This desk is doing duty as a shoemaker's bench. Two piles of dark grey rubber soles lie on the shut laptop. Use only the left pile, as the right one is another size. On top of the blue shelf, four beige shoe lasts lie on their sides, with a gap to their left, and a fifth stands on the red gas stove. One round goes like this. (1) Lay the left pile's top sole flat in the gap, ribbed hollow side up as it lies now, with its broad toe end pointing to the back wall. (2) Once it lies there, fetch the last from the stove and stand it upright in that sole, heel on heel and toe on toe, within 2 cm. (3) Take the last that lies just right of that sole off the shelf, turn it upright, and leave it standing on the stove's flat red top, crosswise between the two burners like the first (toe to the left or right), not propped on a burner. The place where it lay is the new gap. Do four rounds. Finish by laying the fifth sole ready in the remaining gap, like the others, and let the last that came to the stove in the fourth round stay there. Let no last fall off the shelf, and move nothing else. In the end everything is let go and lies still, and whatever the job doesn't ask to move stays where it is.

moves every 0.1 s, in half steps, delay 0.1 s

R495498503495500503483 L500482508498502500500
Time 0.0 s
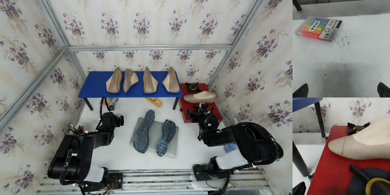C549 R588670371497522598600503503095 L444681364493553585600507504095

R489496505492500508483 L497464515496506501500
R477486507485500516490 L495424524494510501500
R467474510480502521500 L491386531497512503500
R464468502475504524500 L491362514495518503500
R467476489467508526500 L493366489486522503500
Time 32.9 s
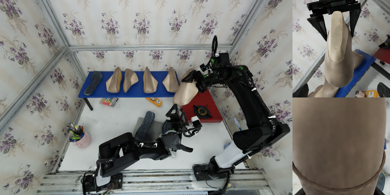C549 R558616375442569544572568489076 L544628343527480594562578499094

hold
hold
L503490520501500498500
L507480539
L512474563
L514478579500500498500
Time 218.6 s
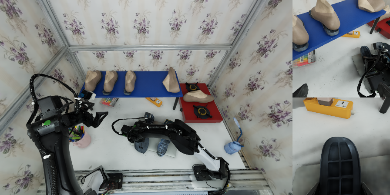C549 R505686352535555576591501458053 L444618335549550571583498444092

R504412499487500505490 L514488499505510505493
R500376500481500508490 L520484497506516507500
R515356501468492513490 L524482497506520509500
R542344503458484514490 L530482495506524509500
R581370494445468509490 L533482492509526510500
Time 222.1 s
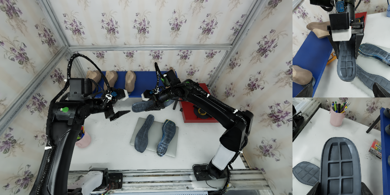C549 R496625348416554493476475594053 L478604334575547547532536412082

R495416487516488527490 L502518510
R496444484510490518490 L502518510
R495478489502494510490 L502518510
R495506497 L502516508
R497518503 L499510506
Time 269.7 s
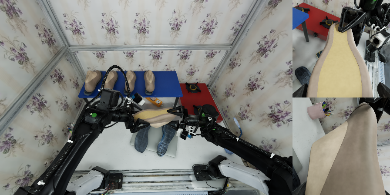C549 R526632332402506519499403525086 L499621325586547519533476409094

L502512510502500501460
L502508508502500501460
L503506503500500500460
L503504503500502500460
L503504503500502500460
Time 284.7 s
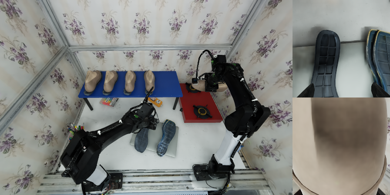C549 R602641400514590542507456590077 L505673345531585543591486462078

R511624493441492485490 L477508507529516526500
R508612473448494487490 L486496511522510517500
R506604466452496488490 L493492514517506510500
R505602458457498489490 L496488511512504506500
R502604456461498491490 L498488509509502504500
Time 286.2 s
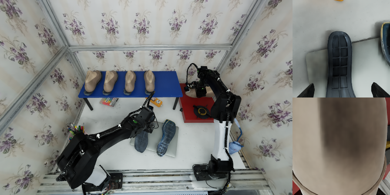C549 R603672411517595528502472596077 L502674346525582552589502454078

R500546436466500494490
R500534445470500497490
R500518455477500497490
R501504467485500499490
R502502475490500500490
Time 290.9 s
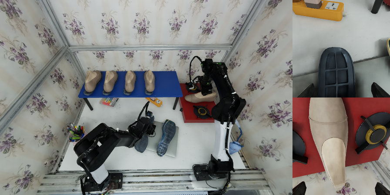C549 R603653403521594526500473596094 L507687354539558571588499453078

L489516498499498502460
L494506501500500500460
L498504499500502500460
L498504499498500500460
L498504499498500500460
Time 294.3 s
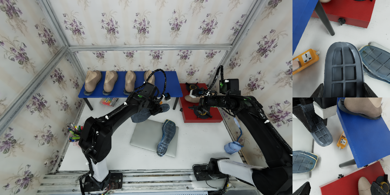C549 R560627354434554552534461585082 L526651361562575525521514403052

R442452452514474542500 L549390462531594474490
R451456458512478534500 L542394460531584472490
R465460471512482526500 L534402459528572471490
R475466481510486518500 L528406461526562469490
R480470486509490512500 L522414462522550472490
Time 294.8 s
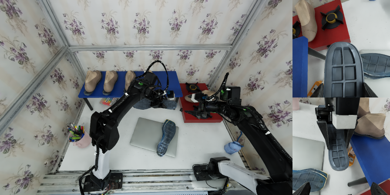C549 R554624349422542547533464587082 L531641360574567504483525405052

R485474489509492510500 L519420467518540473490
R486478491508494508500 L516432472515530478490
R487478489508492508500 L515440476512522481490
R490482490508494506500 L514444480510516483490
R492488494505496503500 L512446483509512484490
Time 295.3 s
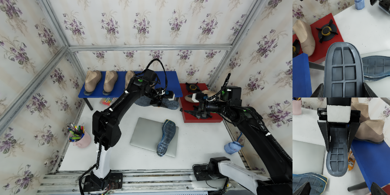C549 R553621348420537546533463587082 L532637357578562495469531410052

R495494497 L513444485509510484490
L513444487509510484490
L511450487509508486490
L508462490506506488490
L504478491503504493490
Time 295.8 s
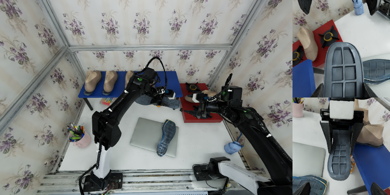C549 R552620347418536546532462587082 L534632356581558493468535412052

L503482493
L501484496
L501486498
L500486498
L500488498
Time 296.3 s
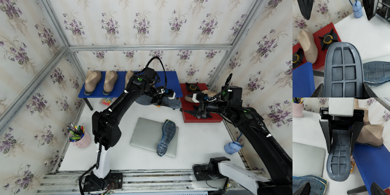C549 R552620347418536546532462587082 L534632356582557492467535412052

L500490498
L500492498
hold
hold
L502504501
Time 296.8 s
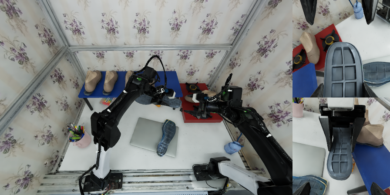C549 R552620347418536545532462587082 L534630356583556493468537413052

L500504502
L500504502
L500504502
L500504502
L500504502
L500504502
L500504502
L500504502
L500504502
L500504502
L500506502
L500506500
L500506502
R487514507499500502500 L499506502
R475528516 L499506502
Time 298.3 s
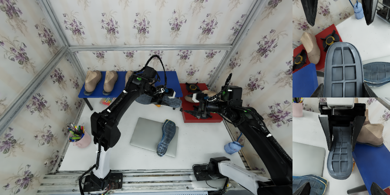C549 R552620347419536546532462587082 L534629356583556493468537413052

R459538526 L500506500
R451546536 L500506500
R453538537 L500506500
R460528538499506502500 L500506502
R470520531500508502500 L500506500
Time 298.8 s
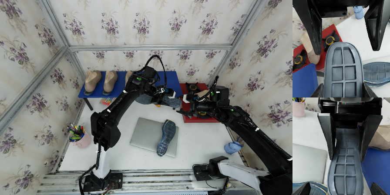C549 R542626351417537542529463588082 L534629356583556493468537413052

R478518528500506502500 L500506500
R488514517500506502500 L498506500
R496512511 L500506500
R499510506 L500504500
R501512504 L500506500
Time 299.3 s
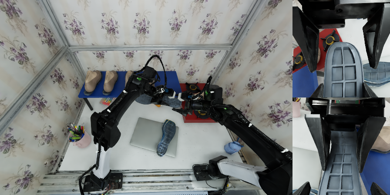C549 R539627354418537544530462587082 L534629356583556493468537413052

R500514502 L500504500
R500514502 L500504500
R500512500499502502460 L500504500
R500506500499502502460
R500502500500500502460
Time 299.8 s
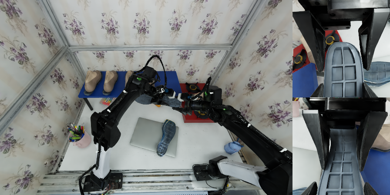C549 R539629354418536545531463588059 L534630356582556493468537413052

R500498500500500500460
R500498500500500500460
R500498500500500500460
hold
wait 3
L500500500500500500524
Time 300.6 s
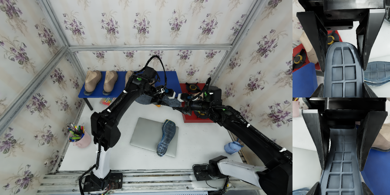C549 R539629354418536545531463588054 L534630356582556493468537413052

L500500500500500500524
L500500500500500500521
R498490500
R496488501505498503490 L497504497
R496486501505498503490 L497504497
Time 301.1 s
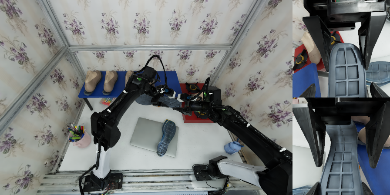C549 R539631354419538545532465588054 L534629356583556494468538413075

R496486501505498503490 L477490499
R496488501505498503490 L457476500
R496488501505498503490 L427452503
R498488500505498503490 L401434506500498500500
R498490499 L382444507491478506520
R498492499 L375472500479458515520
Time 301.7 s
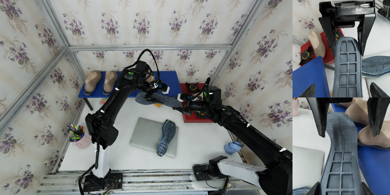C549 R539630355419537545532464588054 L521619359583556499472540413084

R496478493494508499490 L373494490469438517510
R493462489485520497490 L372490488472420519500
R502430473476540493490 L370490489478408513500
R518406463470560493490 L372496499483402508500
R550394449468578493490 L371512503484398502500
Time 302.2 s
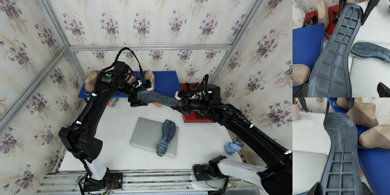C549 R535621350423541548539471587054 L496620354572565522511521403094

R579402443464592494490 L373518509487394497500
R598436471467606497490 L376526506490394492500
R605460502472614502490 L377528502493396487500
R587500558481620506490 L385526500498402484500
R568524599490622509490 L391520500504408483500
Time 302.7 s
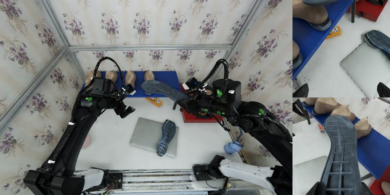C549 R542602342450548572577487563054 L474628348551568553565510425094

R541548624500610510490 L404518504506418482500
R526550630511598514490 L413516504508424482500
R522536614522584517490 L426512507510436483500
R517526601527576518490 L436508507511446487500
R517520582528566516490 L445502509512456489500
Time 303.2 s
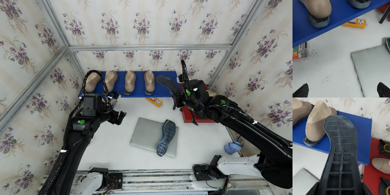C549 R542617362488551585598493518054 L460635344532564569590501457094

R520520569527558512490 L453500509512462491500
R526516551525550509490 L463494510509472496500
R528510541524544505490 L474490512510480498500
R529498528519534502490 L478486513508484500500
R530494516516526496490 L480488513509488502500
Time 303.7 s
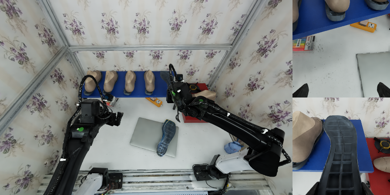C549 R540623371501543590600502497054 L457636344526562574595498468094

R533492509511522493490 L482490510507490503500
R532494507510520491490 L482490510507490503500
R532498505508518490490 L485492507507492503500
R532498505508518490490 L491494504504494501500
R530498503506516490490 L495496503
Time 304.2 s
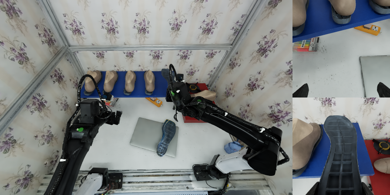C549 R541622372504541591600503494054 L455635345523560577596500472094

R525496502504514491490
R519496502504510493490
R513498501503506495490
R506500501
hold
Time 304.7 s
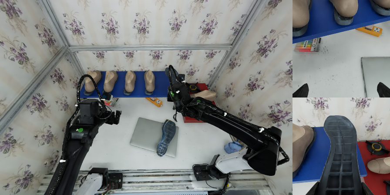C549 R544621372511538592599501488054 L454635345522560577596500473094

hold
hold
hold
hold
hold
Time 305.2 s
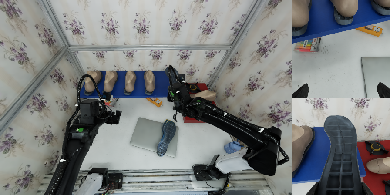C549 R544621372511538592599500488054 L454635345522560577596500473094

hold
R495512524
R492522547
R486540573
R486550591500498500490
R485546588503496503490
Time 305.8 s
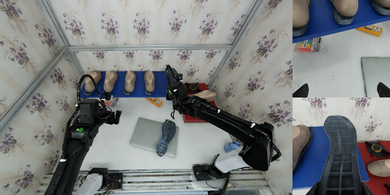C549 R544628381514539591599497486054 L454635345522560577596500473094

R485534577508492506490
R484526557508492508490
R486528544508492508490
R486540528506494507490
R488550519503494505490
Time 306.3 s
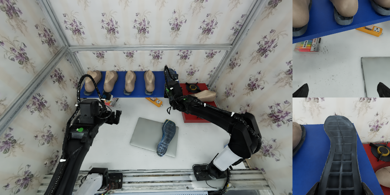C549 R543637391513537592599497487054 L454635345522560577596500473094

R489546513503494505490
R491534512503494505490
R491514512504496507490
R492504510504496507490
R492502508501496506490
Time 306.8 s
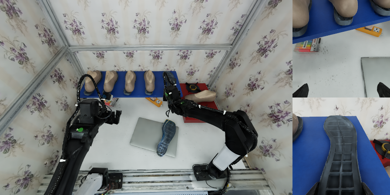C549 R543644392513536592599498487054 L454635345522560577596500473094

R494502508501496504490
R494502508
R494504508
R495504505
R495502503
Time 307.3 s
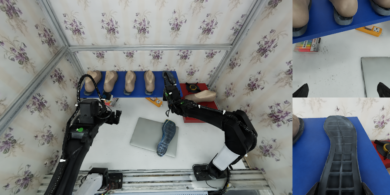C549 R542644392511536593599499488054 L454635345522560577596500473094

hold
hold
hold
hold
hold
R500498502500500500521
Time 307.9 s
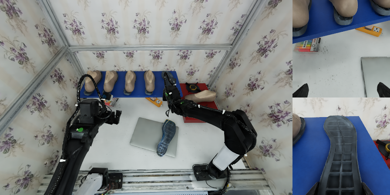C549 R542645392510536593599499489054 L454635345522560577596500473094

R500498502500500500521
R500498500500500500519
R503508497
R505512495495500495500
R505512495495500495500
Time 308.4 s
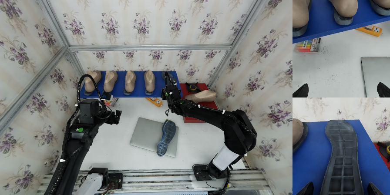C549 R541643393510534594599502489073 L454635345522560577596500473094

R505492478495500495500
R506474462495500497500
R507448443
R509422430
R504422429
R506434435
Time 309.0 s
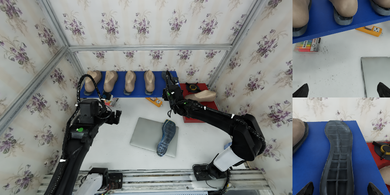C549 R543636387510535593599500490073 L454635345522560577596500473094

R507458449
R507472457
R505484470
R504488481
R503488485
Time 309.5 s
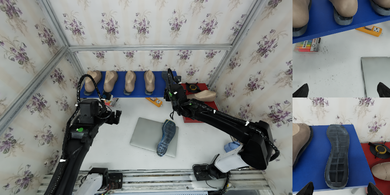C549 R543630380510536593599499489073 L454635345522560577596500473094

R501488487
R501484487
R499484488
R500484490
R501488494
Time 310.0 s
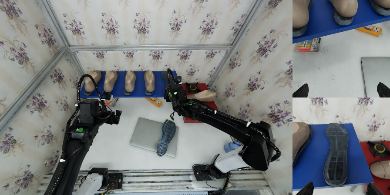C549 R543628378511536593599499489073 L454635345522560577596500473094

R501496498
hold
hold
hold
hold
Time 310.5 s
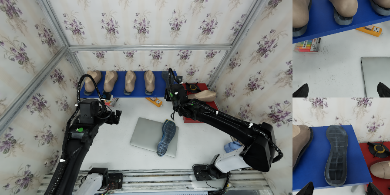C549 R544627378511535593599500489073 L454635345522560577596500473094

hold
hold
hold
hold
hold
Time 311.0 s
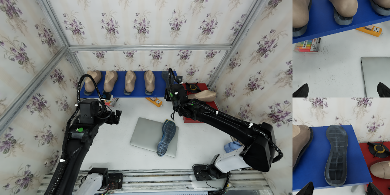C549 R544627378511535593599500489073 L454635345522560577596500473094

hold
hold
hold
hold
hold
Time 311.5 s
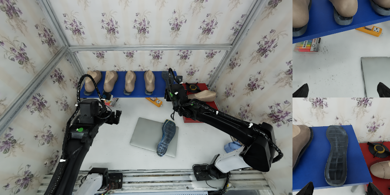C549 R544627378511535593599500489074 L454635345522560577596500473094

done
